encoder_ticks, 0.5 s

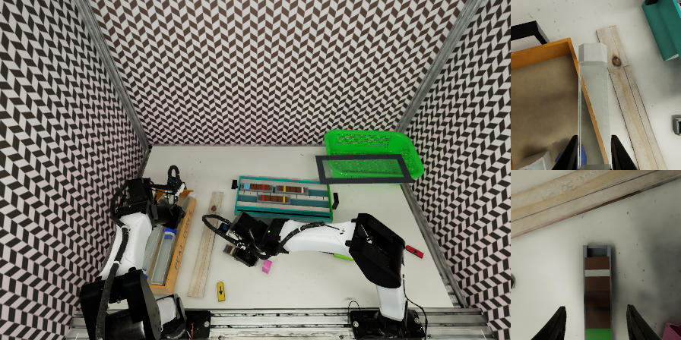R joints 63 115 77 -25 -1 -2, 207 121 51, 19 42 -89, 91 -41 0, 49. L joints 16 71 48 -38 23 31, 302 326 136, 52 -24 -82, -37 -93 4, 26. Camera -129 80 883, 63 -1 -77, -1 -100 1
2767,3354,2927,1767,2041,2025,49,2234,2861,2598,1619,2312,2397,26

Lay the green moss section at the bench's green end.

2767,3346,2920,1775,2043,2026,48,2229,2868,2554,1761,2209,2244,14
